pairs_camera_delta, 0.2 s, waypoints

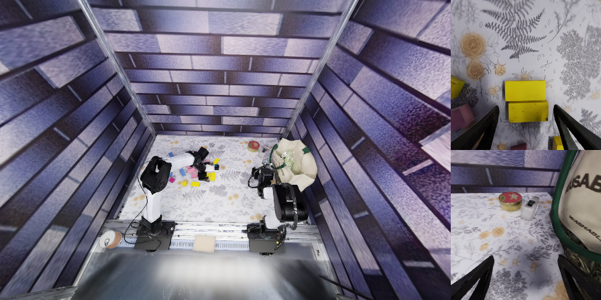R 255 132 946, 19 -42 89, 98 11 -15, 94. L -119 181 965, 37 61 70, -2 76 -65, 84. Camera 894, 2 -63 -78

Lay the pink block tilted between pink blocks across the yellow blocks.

R: position x=+0 y=+0 z=+0 | L: position x=-7 y=-30 z=-21 rotation rx=+0.0 ry=-2.9 rz=-1.3 grip=+1
